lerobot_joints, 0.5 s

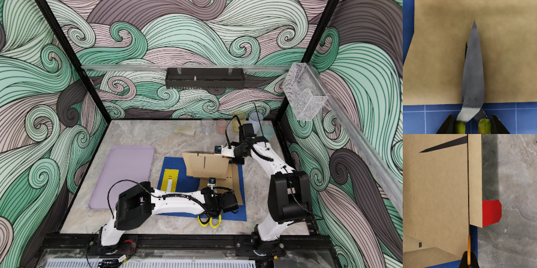R joints 8 95 69 -42 -20 -78, 364 -194 130, 32 40 -86, 95 -6 32, 2. L joints -76 123 90 -49 -24 -71, 165 -105 39, 42 -4 -91, -8 -100 0, 34. Camera -127 -68 887, 65 1 -76, 1 -100 0
{"right_j1.pos": 8.3, "right_j2.pos": 94.6, "right_j3.pos": 69.3, "right_j4.pos": -42.5, "right_j5.pos": -20.4, "right_j6.pos": -78.4, "right_grip.pos": 2, "left_j1.pos": -75.9, "left_j2.pos": 123.4, "left_j3.pos": 90.2, "left_j4.pos": -48.8, "left_j5.pos": -23.5, "left_j6.pos": -70.8, "left_grip.pos": 35}

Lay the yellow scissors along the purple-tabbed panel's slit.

{"right_j1.pos": 8.3, "right_j2.pos": 94.6, "right_j3.pos": 69.3, "right_j4.pos": -42.5, "right_j5.pos": -20.4, "right_j6.pos": -78.4, "right_grip.pos": 0, "left_j1.pos": -76.2, "left_j2.pos": 124.7, "left_j3.pos": 90.0, "left_j4.pos": -48.1, "left_j5.pos": -26.4, "left_j6.pos": -71.8, "left_grip.pos": 21}
